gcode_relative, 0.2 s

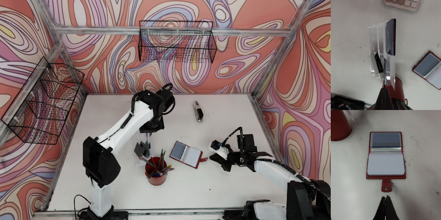R 250 -180 76, 32 66 -68, 90 -43 0, 0. L 326 120 209, 21 17 -96, 18 -97 -14, 0. Camera -115 59 891, 63 -2 -77, -1 -100 1

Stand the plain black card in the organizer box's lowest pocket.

T2 G91 G1 X0.8 Y0.5 Z0.1 A0.0 B-0.1 C-0.2 S0.4
